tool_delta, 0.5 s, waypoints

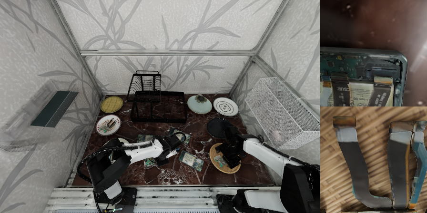R 377 767 232, 0 100 -1, 43 -1 -90, 80. L -1 774 237, -5 99 12, 34 13 -93, 0. Camera 795, 0 77 64, 100 0 0

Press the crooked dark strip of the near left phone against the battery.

R500504508499500499472 L500496483501500501500
